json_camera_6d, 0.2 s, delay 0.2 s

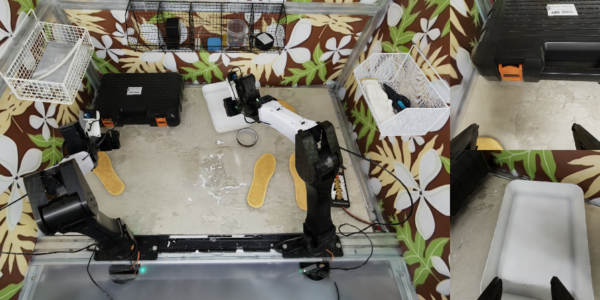R 26 -182 970, -34 -21 92, 91 -32 26, 45. L -451 -60 923, -6 -41 91, 100 -4 5, 90. Camera 871, 2 -52 -85
{"right": {"position": [0.026, -0.182, 0.970], "rotation": [-0.236, -0.923, -0.303, 0.911, -0.319, 0.261], "gripper": 0.045}, "left": {"position": [-0.451, -0.060, 0.923], "rotation": [-0.018, -0.909, -0.416, 0.998, -0.041, 0.047], "gripper": 0.090}}

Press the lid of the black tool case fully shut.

{"right": {"position": [0.085, -0.180, 1.006], "rotation": [-0.255, -0.965, -0.058, 0.944, -0.262, 0.200], "gripper": 0.040}, "left": {"position": [-0.450, -0.060, 0.923], "rotation": [-0.018, -0.909, -0.416, 0.998, -0.041, 0.048], "gripper": 0.090}}
